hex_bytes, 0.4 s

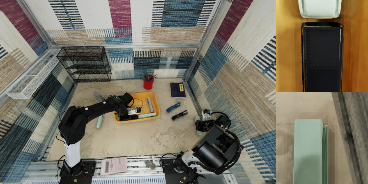R 447 759 302, 11 82 56, 98 0 -19, 50. L -82 748 355, 24 97 4, 14 1 -99, 25. Camera 794, -1 78 63, 100 1 0

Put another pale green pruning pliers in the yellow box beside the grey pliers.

7FE8048048008008007508017FA7FD8047F9801FFF
